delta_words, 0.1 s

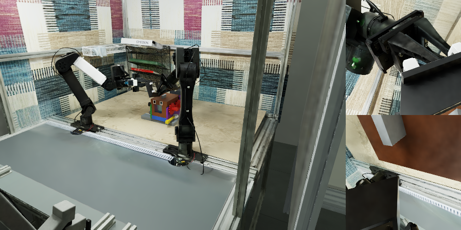R -70 373 1259, -68 73 11, 53 58 -61, 17. L -128 333 1304, 98 -5 -20, 1 97 -22, 3. Camera 576, 0 37 93, 100 0 0

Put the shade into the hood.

R right 18 up 25 near 3 ccw 1 open 1 L left 10 up 6 near 1 tipnear 2 ccw 1 tipleft 1 close 3
